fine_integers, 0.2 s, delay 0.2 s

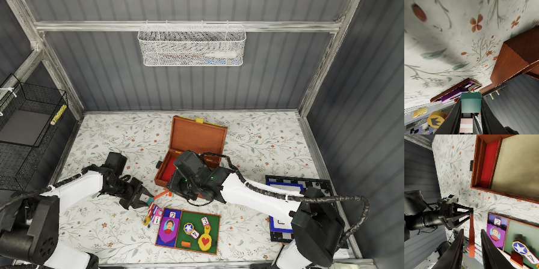R 247 48 156, 32 60 -73, -12 -74 -66, 31. L 241 144 62, 0 -65 -76, 80 -46 39, 31. Camera -122 -49 882, 63 -1 -77, -2 -100 0
24651,4845,15610,-24052,2936,-3394,3097,24139,14356,6175,22250,11055,-4106,3137

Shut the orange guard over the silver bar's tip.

24630,4846,15556,-24064,3046,-3478,1371,24164,14374,6170,22262,11060,-4088,0
